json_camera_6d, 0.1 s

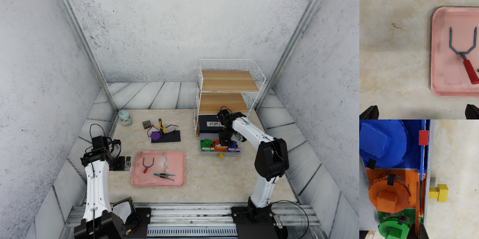R 258 151 906, -1 64 77, -3 77 -64, 2. L -307 236 771, 1 39 92, 100 -2 0, 93. Camera 890, 0 -66 -75
{"right": {"position": [0.258, 0.151, 0.906], "rotation": [0.999, 0.031, -0.010, -0.030, 0.770, -0.638], "gripper": 0.002}, "left": {"position": [-0.307, 0.236, 0.771], "rotation": [-0.017, -0.921, 0.389, 1.000, -0.020, -0.004], "gripper": 0.093}}

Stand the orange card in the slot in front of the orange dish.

{"right": {"position": [0.259, 0.155, 0.910], "rotation": [0.999, 0.033, -0.019, -0.038, 0.761, -0.648], "gripper": 0.000}, "left": {"position": [-0.307, 0.235, 0.771], "rotation": [-0.017, -0.921, 0.389, 1.000, -0.020, -0.004], "gripper": 0.093}}
